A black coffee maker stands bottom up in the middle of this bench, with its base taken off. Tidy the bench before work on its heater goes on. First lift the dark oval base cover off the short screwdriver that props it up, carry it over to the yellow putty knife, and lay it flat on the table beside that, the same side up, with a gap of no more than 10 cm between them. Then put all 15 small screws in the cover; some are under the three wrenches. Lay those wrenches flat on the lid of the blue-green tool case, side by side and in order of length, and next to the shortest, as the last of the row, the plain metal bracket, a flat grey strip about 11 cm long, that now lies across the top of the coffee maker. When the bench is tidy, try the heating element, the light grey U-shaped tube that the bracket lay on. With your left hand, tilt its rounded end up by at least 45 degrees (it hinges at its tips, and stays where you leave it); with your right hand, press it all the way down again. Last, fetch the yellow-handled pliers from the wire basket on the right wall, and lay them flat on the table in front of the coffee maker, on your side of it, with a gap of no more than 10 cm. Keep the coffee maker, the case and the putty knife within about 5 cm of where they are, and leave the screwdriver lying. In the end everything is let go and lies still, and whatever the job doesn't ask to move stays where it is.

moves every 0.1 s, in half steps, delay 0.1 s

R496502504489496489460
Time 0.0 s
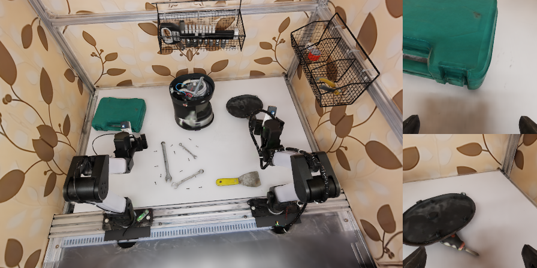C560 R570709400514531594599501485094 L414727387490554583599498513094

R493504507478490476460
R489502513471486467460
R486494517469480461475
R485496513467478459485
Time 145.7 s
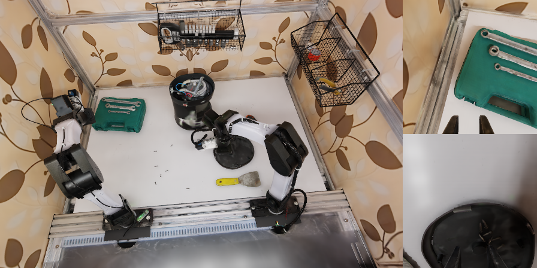C560 R515727361499600501491499600025 L369697398481571568597501525019

R439502438496520500500
R437506440498522500500
R437508440498522500500
R433510440498522500500
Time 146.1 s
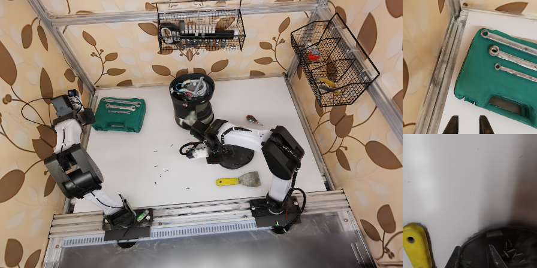C560 R508726352499600501495499600025 L369697398481571568597501525019

R431514442496520500500
R431516444496522498500
R431518444496522498500
R431516440496520498500
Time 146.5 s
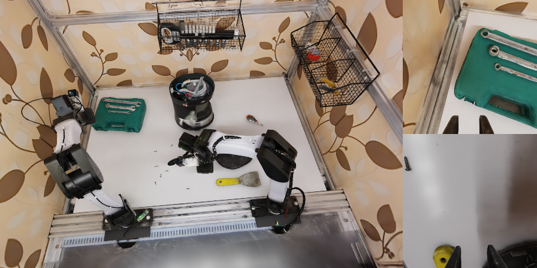C560 R498727342499600501501499600025 L369697398481571568597501525019

R435516440496520498500
R439518442496520498500
R445520445496520498500
R452528452496518496500
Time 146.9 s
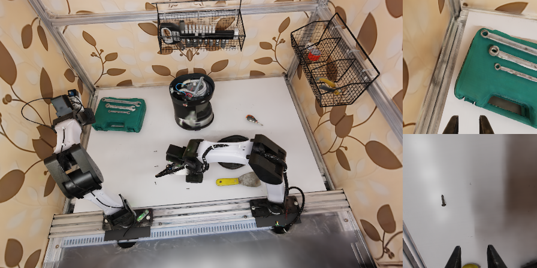C560 R488728333498600501506499600025 L369697398481571568597501525019

R458532458496516496500
R468530471496514496500
R477534482496510498500
R481534488498508500500
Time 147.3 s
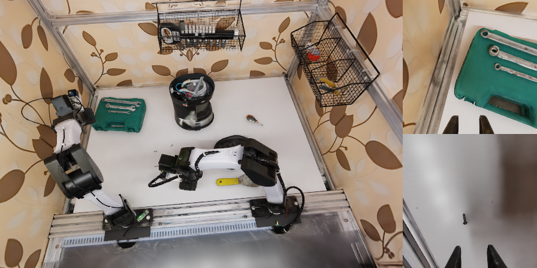C560 R483731328500600500512500599025 L369697398481571568597501525019

R481538488498506500500
R485536489
R491538489
R495540490
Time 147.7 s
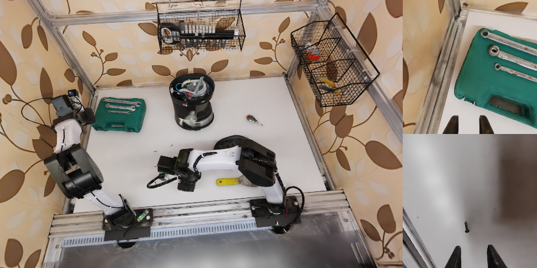C560 R481732327498600501513499599025 L369697398481571568597501525019

R497544490496502496500
R497542490496502496500
R497540490496502496500
R497538490
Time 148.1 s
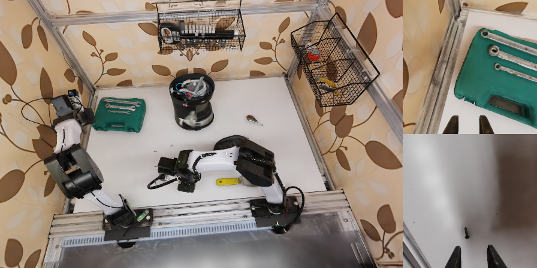C560 R481734327498600501513499599025 L369697398481571568597501525019

R497536490
R497532490496502496500
R497530490496502496500
R497528490496502496500
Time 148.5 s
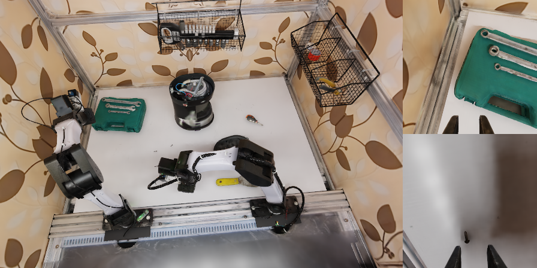C560 R481735328498600501513499599025 L369697398481571568597501525019

R499526490496502496500
R499526490497502494500
R499522490496502496500
R499512492
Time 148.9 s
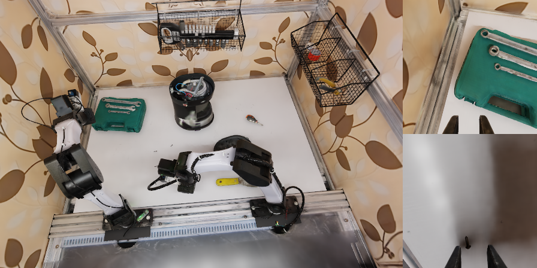C560 R481739327501600500514500599025 L369697398481571568597501525019

R496502496
hold
hold
hold
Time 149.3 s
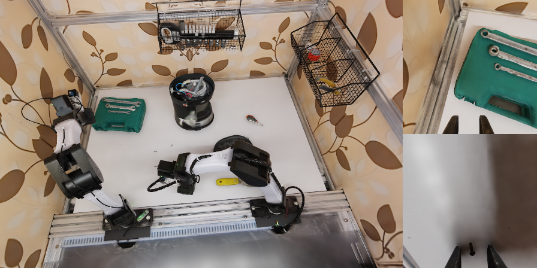C560 R481739326500600499515501599025 L369697398481571568597501525019

hold
R500498500500500500475
R500498500500500500475
R500498500500500500491
hold
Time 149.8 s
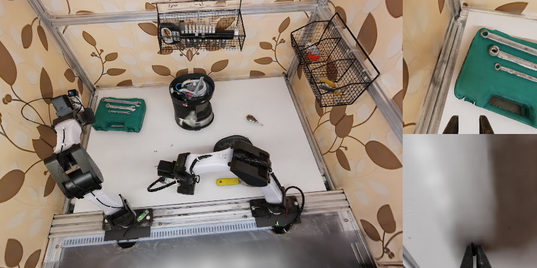C560 R481739326500600499515501599004 L369697398481571568597501525019

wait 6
R500470502
R500440502
R509418513502498502497
R518404524501496506497
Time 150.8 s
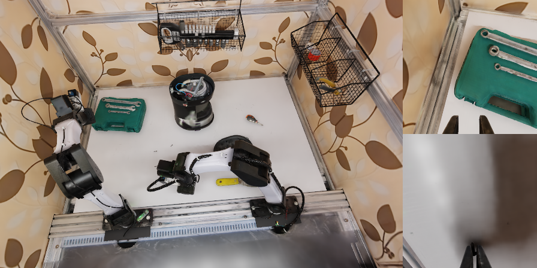C560 R481736326501600499515501599004 L369697398481571568597501525019

R542420544501494508497
R557442559501492508497
R568470570501492506497
R572488567500490504497
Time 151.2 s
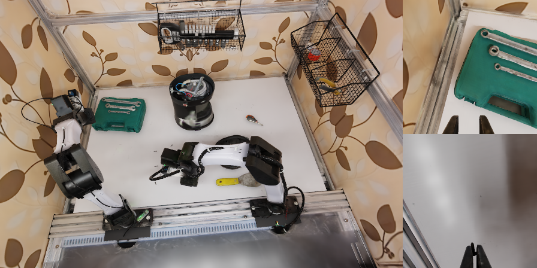C560 R486726332497600500515501599004 L369697398481571568597501525019

R567494564499486506497
R561490564501484508497
R556486567503484512497
R554486567503484512497
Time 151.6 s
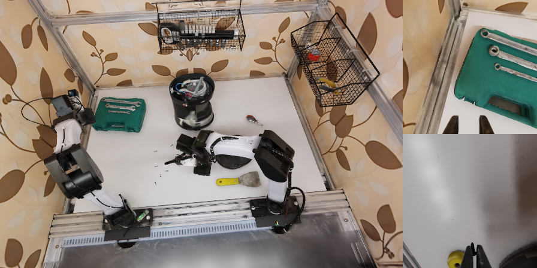C560 R498727342498600498514503599004 L369697398481571568597501525019

R554488567503484512497
R554490565503484512497
R556492565503484512497
R557490563505482512497
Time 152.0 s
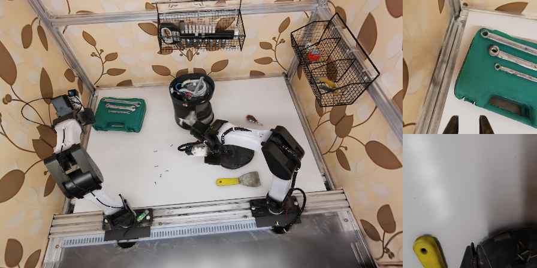C560 R508727353495600497512503599004 L369697398481571568597501525019

R536490543505484510497
R531496537505484508497
R527502533503484508497
R531504535503486508497
